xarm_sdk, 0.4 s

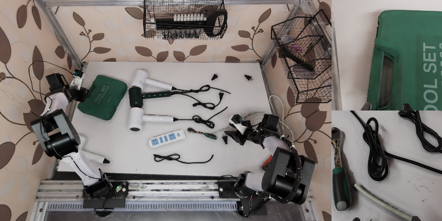R 272 -279 66, 51 62 -60, 79 -61 4, 43. L 474 456 110, 66 -16 -73, -28 -96 -5, 27. Camera -91 20 946, 47 1 -88, 0 -100 -2
right.set_servo_cartesian([271.7, -279.1, 66.5, 176.1, -52.9, 55.3])
right.set_gripper_position(395)
left.set_servo_cartesian([473.7, 455.7, 109.9, -176.2, -42.6, -19.0])
left.set_gripper_position(249)

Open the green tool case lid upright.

right.set_servo_cartesian([242.9, -262.1, 55.7, 178.8, -53.7, 66.3])
left.set_servo_cartesian([475.7, 463.0, 104.4, -178.7, -40.4, -20.7])
left.set_gripper_position(251)
